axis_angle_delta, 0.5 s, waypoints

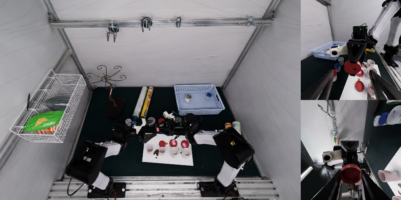R 286 19 176, -3 100 -1, -1 -1 -100, 42. L 282 53 180, 23 -97 -1, -97 -23 0, 83. Camera -83 62 905, 62 0 -78, -1 -100 -1

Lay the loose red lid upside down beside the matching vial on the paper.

right position: -0.9 0.1 -3.7; rotation: -0.98 -0.09 -0.16 30.1; gripper: 3.2
left position: 0.2 12.0 -0.6; rotation: 0.49 0.43 0.76 26.3; gripper: 8.3
